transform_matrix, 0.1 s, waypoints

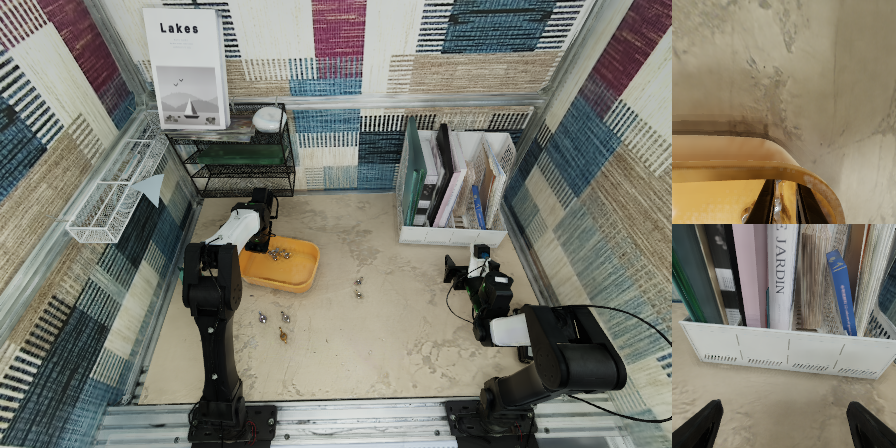R 377 -316 110, 97 -2 -22, -1 -100 3, 89. L 489 301 49, 28 22 -93, 96 -12 26, 17. Camera -106 52 891, 62 0 -78, -2 -100 -1
right matrix: 0.224 -0.009 0.974 0.377 0.031 -0.999 -0.017 -0.316 0.974 0.034 -0.224 0.110; gripper: 0.089
left matrix: 0.056 0.958 0.281 0.489 0.967 -0.122 0.223 0.301 0.248 0.260 -0.933 0.049; gripper: 0.017

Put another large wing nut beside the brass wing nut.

right matrix: 0.224 -0.010 0.975 0.377 0.031 -0.999 -0.017 -0.316 0.974 0.034 -0.224 0.110
left matrix: 0.058 0.964 0.259 0.486 0.967 -0.119 0.226 0.303 0.249 0.237 -0.939 0.028; gripper: 0.018
